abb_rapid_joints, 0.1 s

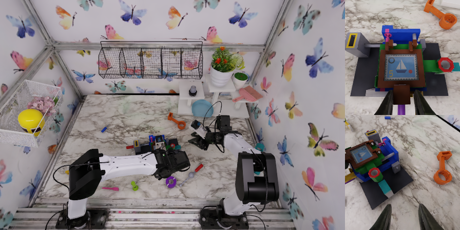R joints 0 90 52 -22 -48 -53, 340 -182 131, 34 74 -58, 91 -42 0, 37. L joints -69 115 85 -52 -43 -78, 251 -27 113, 68 14 -72, 20 -98 0, 32. Camera -125 -75 881, 63 -1 -77, 0 -100 1
T_ROB_R: MoveAbsJ [-0.4,90.0,51.7,-22.2,-47.5,-52.7], vmax, fine, tool0;
T_ROB_R: g_MoveTo 37.3;
T_ROB_L: MoveAbsJ [-68.8,114.7,85.4,-52.2,-43.1,-77.6], vmax, fine, tool0;
T_ROB_L: g_MoveTo 31.7;

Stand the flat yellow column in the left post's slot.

T_ROB_R: g_MoveTo 36.9;
T_ROB_L: MoveAbsJ [-68.8,115.1,86.2,-54.5,-43.8,-78.4], vmax, fine, tool0;
T_ROB_L: g_MoveTo 30.3;
